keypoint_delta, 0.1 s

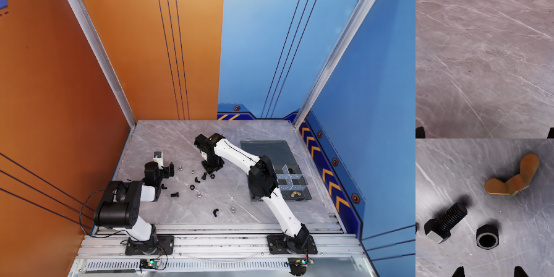R 25 813 457, 1 100 0, 87 -1 50, 42. L -250 805 500, -2 44 90, 100 5 0, 95. Camera 875, 0 76 65, 100 0 0

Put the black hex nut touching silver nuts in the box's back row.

R500504499497500497505499503 L500500500
